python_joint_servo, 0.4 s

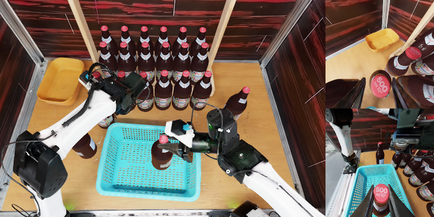R joints 32 63 46 -11 -44 -21, 214 -35 264, 17 93 -34, 98 -18 0, 29. L joints -34 111 99 -72 -53 -84, 394 200 209, 49 64 -59, 80 -60 0, 56. Camera -7 -12 867, 48 -4 -88, -1 -100 3
right.servo_j([0.552, 1.093, 0.806, -0.196, -0.767, -0.361])
right.gripper.move(0.029)
left.servo_j([-0.600, 1.944, 1.726, -1.256, -0.923, -1.470])
left.gripper.move(0.056)

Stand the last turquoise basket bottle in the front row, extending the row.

right.servo_j([0.552, 1.097, 0.804, -0.196, -0.770, -0.363])
right.gripper.move(0.000)
left.servo_j([-0.631, 1.954, 1.827, -1.380, -0.952, -1.519])
